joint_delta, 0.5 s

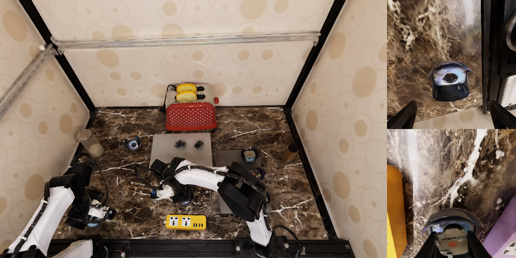R joints 58 112 80 -59 1 -40, 198 -8 46, 2 -1 -100, 99 12 1, 38. L joints 3 63 42 -72 -10 111, 133 348 86, -8 17 -98, -95 28 13, 92. Camera -110 -72 903, 61 0 -79, -4 -100 -3

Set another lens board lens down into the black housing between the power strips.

R500502496506500500494 L500500500500500500501
